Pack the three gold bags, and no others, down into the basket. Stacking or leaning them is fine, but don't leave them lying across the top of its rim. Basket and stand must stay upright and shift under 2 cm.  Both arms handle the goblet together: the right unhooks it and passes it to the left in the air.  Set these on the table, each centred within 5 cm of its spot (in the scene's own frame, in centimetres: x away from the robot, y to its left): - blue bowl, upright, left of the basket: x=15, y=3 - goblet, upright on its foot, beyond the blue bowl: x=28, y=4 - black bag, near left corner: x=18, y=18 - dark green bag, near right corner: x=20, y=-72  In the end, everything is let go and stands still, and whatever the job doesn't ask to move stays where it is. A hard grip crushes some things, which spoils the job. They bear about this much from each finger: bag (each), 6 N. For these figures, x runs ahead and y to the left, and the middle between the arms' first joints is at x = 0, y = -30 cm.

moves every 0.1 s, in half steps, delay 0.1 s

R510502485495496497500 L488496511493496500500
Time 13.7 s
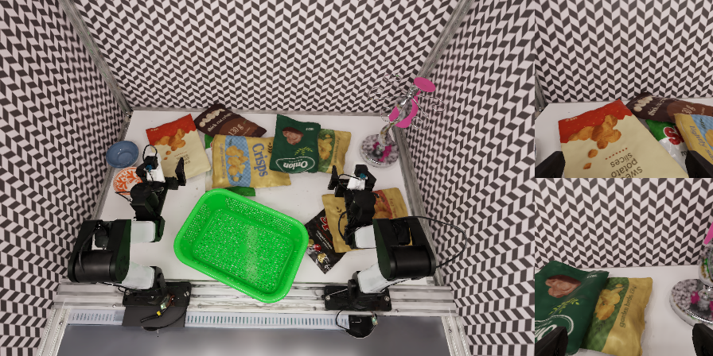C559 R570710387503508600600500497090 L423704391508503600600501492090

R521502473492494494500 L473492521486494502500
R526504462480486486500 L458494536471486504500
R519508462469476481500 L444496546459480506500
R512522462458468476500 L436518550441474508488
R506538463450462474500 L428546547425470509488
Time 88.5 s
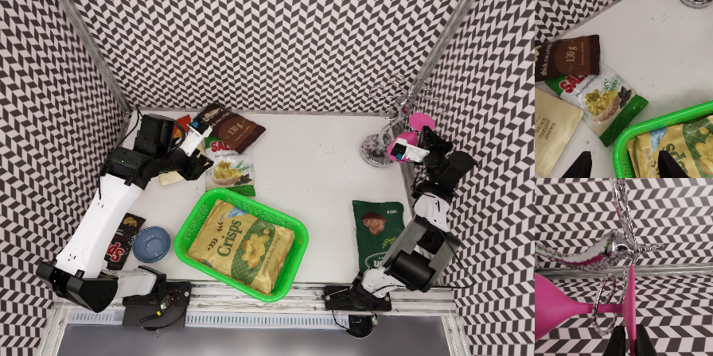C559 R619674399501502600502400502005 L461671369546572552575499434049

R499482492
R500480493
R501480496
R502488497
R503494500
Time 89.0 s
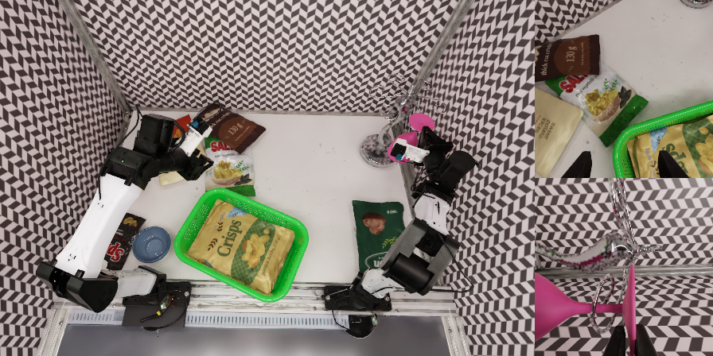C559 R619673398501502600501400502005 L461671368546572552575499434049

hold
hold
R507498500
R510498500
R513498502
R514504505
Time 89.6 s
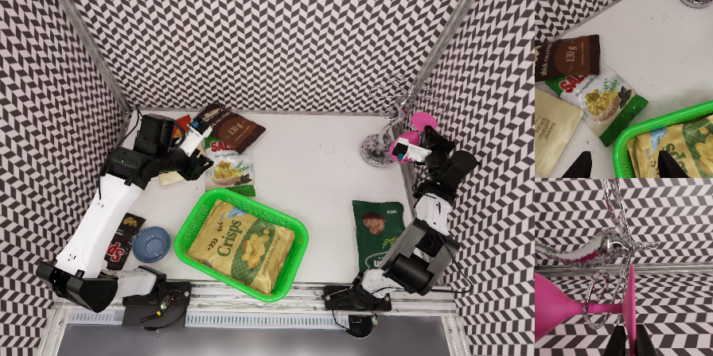C559 R620671398502501600500400501005 L461671368546572552575499434049

R513508509
R515514510
R515520513
R515522513
R511524512495496504496
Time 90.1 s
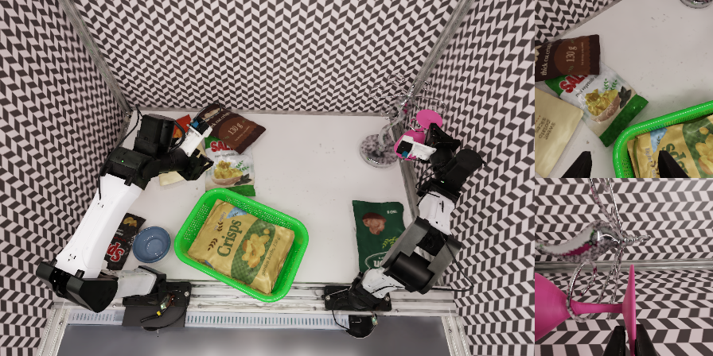C559 R623669398503500600499400500005 L461671368546572552575499434049

R506524512495496504496
R503524510495496504496
R500524507495498504496
R501526508495498504496
R501524508495498504496
R500524507
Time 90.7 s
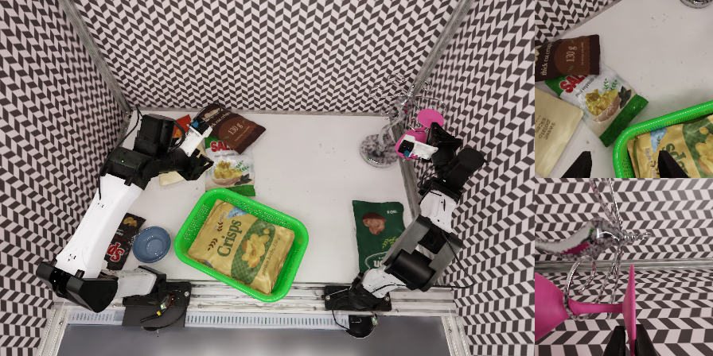C559 R624669399503500600499400500005 L461671368546572552575499434049

R499514504
R497504500
R497502500
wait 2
R500502510497500500496
R505500518494500501496
R504496525492500501496
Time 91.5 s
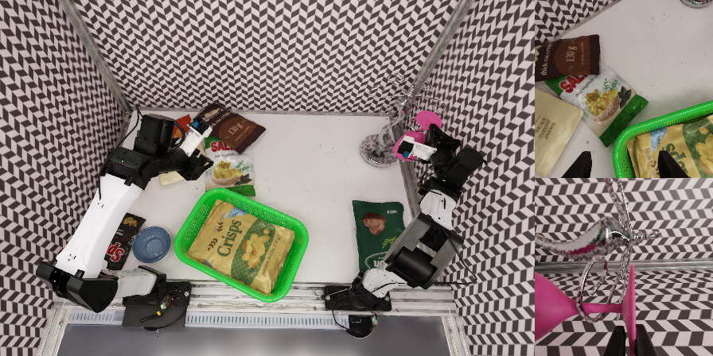C559 R624672400502503600501400502005 L461671368546572552575499434049

R499494529490500503496
R491494530489500502496
R487498530486502502496
R488500528486504502496
R491500528486504500496
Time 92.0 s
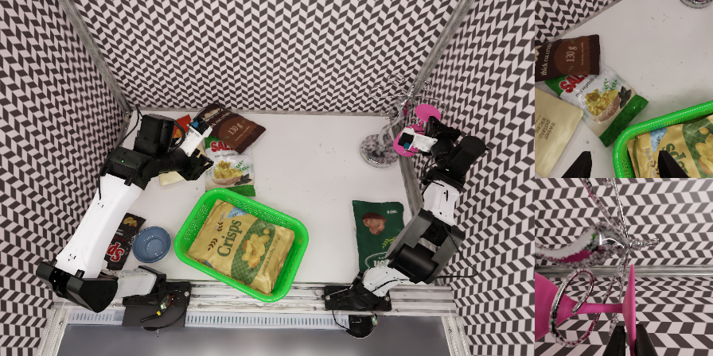C559 R623669405500507600501400507005 L461671368546572552575499434049

R491502528486504500496
R491502528484504499496
R489504526484504499496
R487502525484504499496
R482504519486504500496
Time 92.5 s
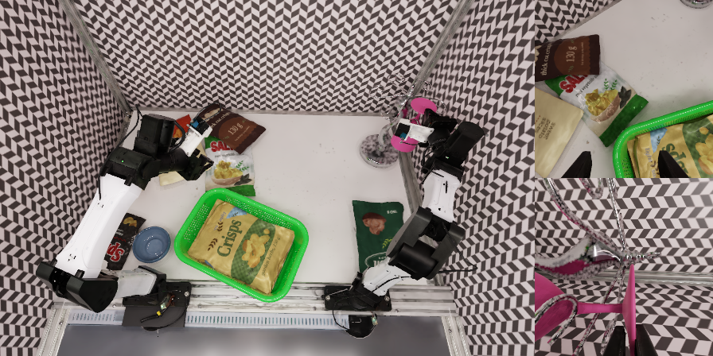C559 R621667410501514599500401514005 L461671368546572552575499434049

R478506511487504501496
R474508502489504505496
R472504495494504508496
R472494488499504509496
R468492483501504513496
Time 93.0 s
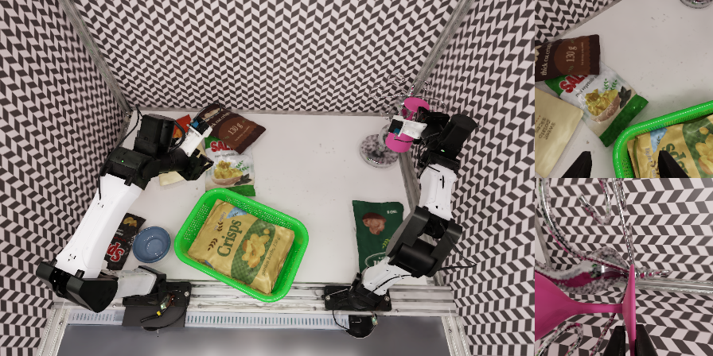C559 R617669413501521598501402521005 L461671368546572552575499434049

R467496474503502510496
R469498468507502507496
R472498466509502504496
R477496467510502502496
R481496465514502500496
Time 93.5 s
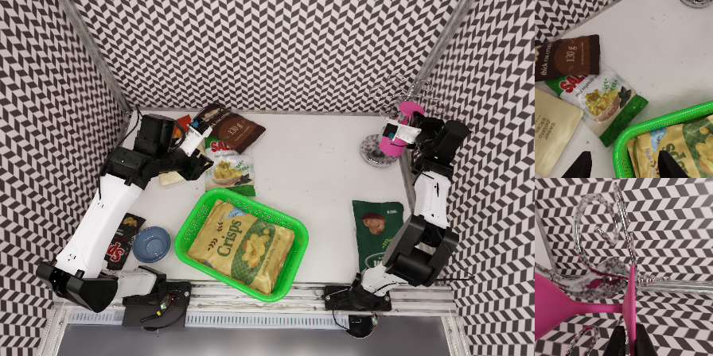C559 R612670408501519598504402519005 L461671368546572552575499434049

R485498458516502499496
R495498445518502498496
R504496435521502498496
R514492427517500500496
R520486426514500500496
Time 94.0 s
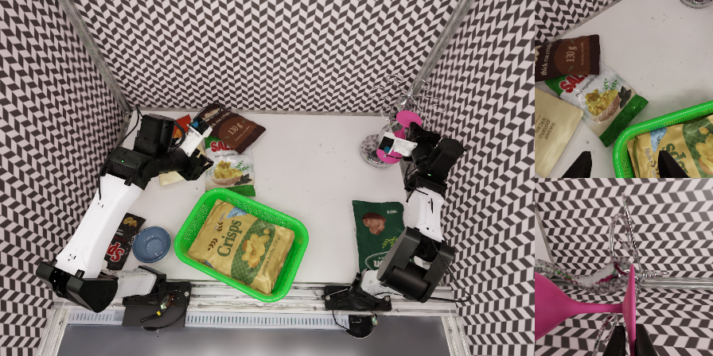C559 R610673399502513599503401513005 L461671368546572552575499434049

R518474429513498499496
R512472428511496498496
R503480433508496499496
R495492438504494501496
R460510455498494520496
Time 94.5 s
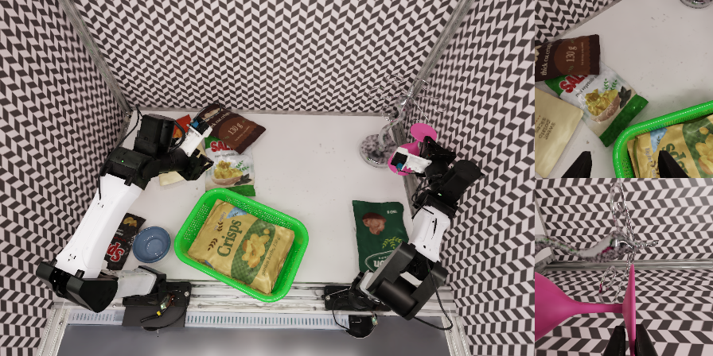C559 R616670386504508600502400508005 L461671368546572552575499434049

R436524470493494539496
R415534482487494557496
R408540492484496569496
R412546497479500576496
R418550499477504579496
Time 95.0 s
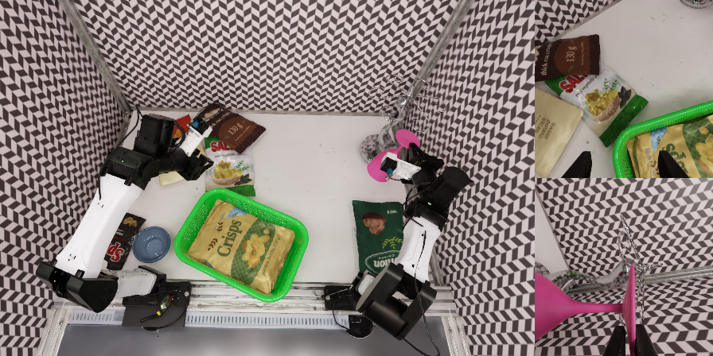C559 R602672382495512599523404512005 L461671368546572552575499434049

R421550498477506579496
R422550499477506579496
R422548499477506579496
R424544501477508579496
R423542502478508577496
